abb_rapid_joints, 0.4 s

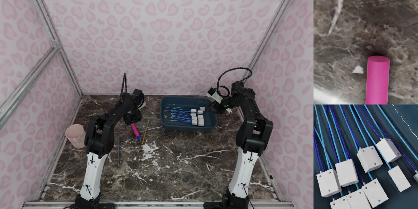R joints -13 128 119 -66 -37 -62, 506 -311 140, 33 56 -76, 83 -56 -5, 33. L joints -22 129 114 -67 -8 -46, 450 157 67, 15 9 -98, 43 -90 -1, 40. Camera -133 39 890, 66 -3 -75, -2 -100 3
T_ROB_R: MoveAbsJ [-13.3,128.2,119.4,-65.6,-37.3,-62.0], vmax, fine, tool0;
T_ROB_R: g_MoveTo 32.7;
T_ROB_L: MoveAbsJ [-21.6,129.5,114.1,-67.1,-8.4,-45.8], vmax, fine, tool0;
T_ROB_L: g_MoveTo 40.0;

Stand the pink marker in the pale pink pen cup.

T_ROB_R: MoveAbsJ [-14.2,124.0,118.6,-63.1,-42.7,-59.8], vmax, fine, tool0;
T_ROB_R: g_MoveTo 31.7;
T_ROB_L: MoveAbsJ [-21.6,129.5,114.0,-67.1,-8.4,-45.8], vmax, fine, tool0;
T_ROB_L: g_MoveTo 40.9;
